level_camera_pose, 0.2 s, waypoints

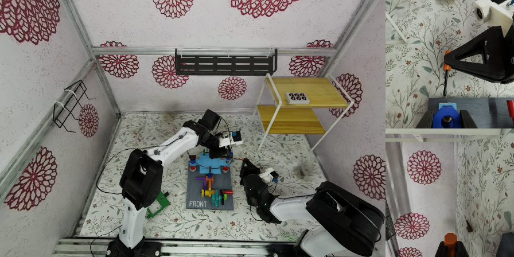R 230 707 403, 4 19 98, 0 98 -19, 10. L 148 661 417, 72 69 -4, -6 0 -100, 24. Camera 833, -1 76 65, 100 1 0
R557677351504519598500598481010 L537665354572569496494500400024

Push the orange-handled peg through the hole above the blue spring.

R557677351505519598500598481000 L537668355571570497495500400000
